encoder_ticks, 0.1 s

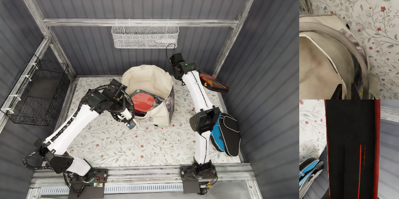R joints 16 120 135 -86 54 -36, 451 -317 311, 41 -73 -55, 45 -36 82, 34. L joints -40 86 99 -74 7 107, 247 69 282, 28 -40 -87, -44 75 -49, 11. Camera -161 -16 970, 57 -3 -82, -3 -100 1
2226,3408,3585,1074,2668,1638,34,1589,3022,3171,1205,2127,3268,11

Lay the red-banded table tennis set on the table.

2187,3430,3584,1145,2695,1667,0,1594,3014,3163,1213,2157,3264,0
